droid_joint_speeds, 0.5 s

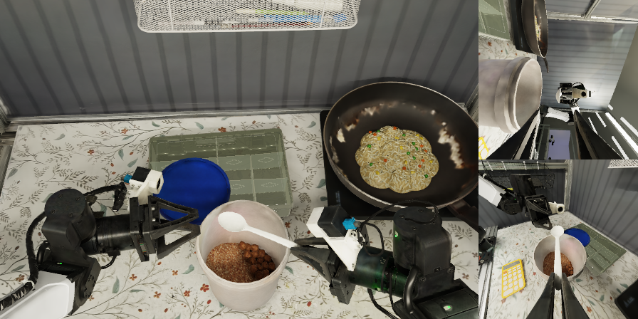R joints 18 68 48 -7 -42 -19, 294 -88 245, 41 85 -34, 90 -44 -2, 10. L joints -10 94 45 46 70 -90, 343 82 231, 17 -99 -2, 4 -1 100, 50. Camera -5 -8 921, 56 2 -83, 1 -100 -1

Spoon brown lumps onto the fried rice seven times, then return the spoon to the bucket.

[0.06, -0.58, -0.06, -0.49, 0.44, 0.12, 1.00, 0.18, 0.11, 0.17, -0.93, 0.23, 0.86, 0.46]
